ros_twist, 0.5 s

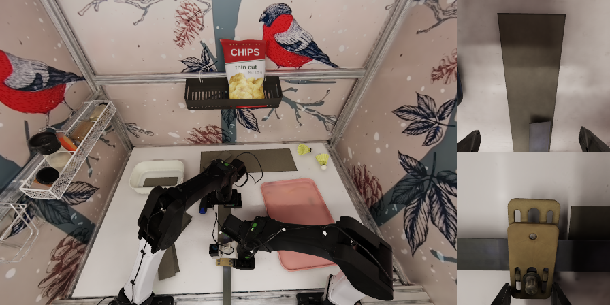R 132 -10 29, -9 26 -96, 100 -1 -9, 32. L 325 34 58, -2 2 -100, 1 -100 -2, 83. Camera -62 18 811, 68 -1 -73, -2 -100 -1

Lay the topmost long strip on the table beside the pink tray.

right_twist: {linear: {x: -0.001, y: 0.000, z: -0.026}, angular: {x: 0.01, y: -0.01, z: 0.00}}
right_gripper: {position: 0.019}
left_twist: {linear: {x: 0.000, y: -0.001, z: -0.001}, angular: {x: 0.01, y: 0.01, z: 0.00}}
left_gripper: {position: 0.084}
